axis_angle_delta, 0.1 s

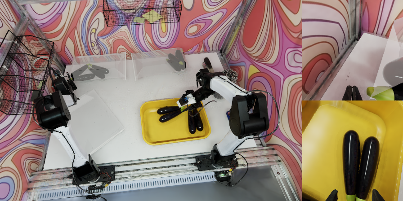R 274 -172 100, -8 65 -75, 92 33 19, 43. L 553 511 57, 84 41 -37, 43 -90 -1, 0. Camera -114 14 865, 50 -3 -86, -10 -99 -3

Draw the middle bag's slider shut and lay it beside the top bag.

right position: 0.0 0.0 0.0; gripper: 4.4
left position: 0.9 -0.8 -0.2; rotation: 0.53 -0.82 0.20 0.3
